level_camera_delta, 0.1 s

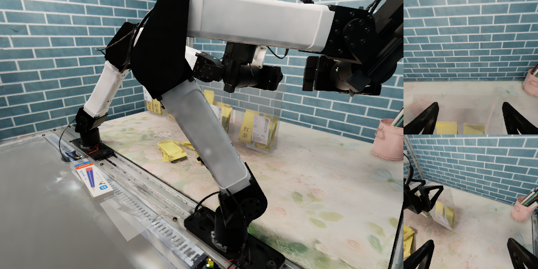R 284 89 528, 22 27 94, 97 2 -23, 92. L 204 115 752, 67 9 73, 73 3 -68, 81. Camera 377, 0 39 92, 100 0 0

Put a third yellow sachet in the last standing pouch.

R498506517494496502501 L492479495500501499501
